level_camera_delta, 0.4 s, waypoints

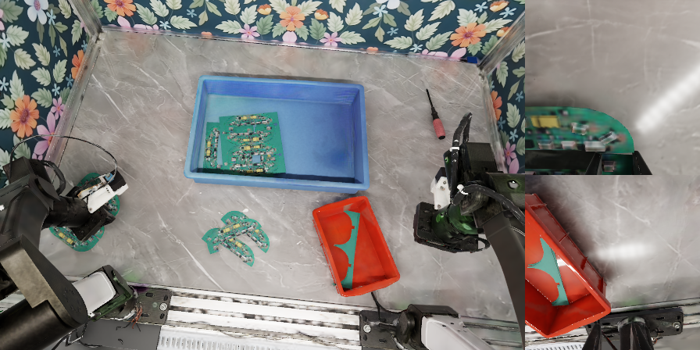R 326 670 149, -1 100 -1, 96 0 -26, 18. L -345 788 224, 26 94 21, 67 -2 -74, 21. Camera 824, 2 92 38, 100 -2 0

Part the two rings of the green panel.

R500500500500500500501 L512499500505505493494
